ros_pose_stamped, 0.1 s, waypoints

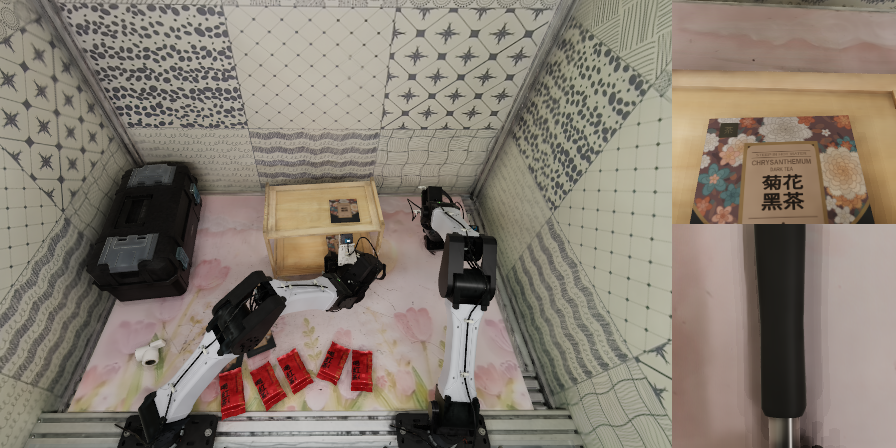R 513 -410 22, 23 -44 -87, -96 6 -29, 23. L 448 -88 50, 91 12 -40, 12 -99 -3, 76. Camera -104 -49 882, 63 -2 -78, -1 -100 2
right_pose: {position: {x: 0.5133, y: -0.4096, z: 0.0216}, orientation: {x: 0.636, y: -0.727, z: 0.252, w: 0.061}}
right_gripper: {position: 0.0228}
left_pose: {position: {x: 0.4478, y: -0.0875, z: 0.0503}, orientation: {x: -0.836, y: -0.044, z: -0.545, w: 0.044}}
left_gripper: {position: 0.0755}

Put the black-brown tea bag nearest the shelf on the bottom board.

right_pose: {position: {x: 0.5141, y: -0.4066, z: 0.0164}, orientation: {x: 0.646, y: -0.721, z: 0.245, w: 0.056}}
right_gripper: {position: 0.0114}
left_pose: {position: {x: 0.4477, y: -0.0973, z: 0.0391}, orientation: {x: -0.841, y: -0.032, z: -0.539, w: 0.032}}
left_gripper: {position: 0.0863}
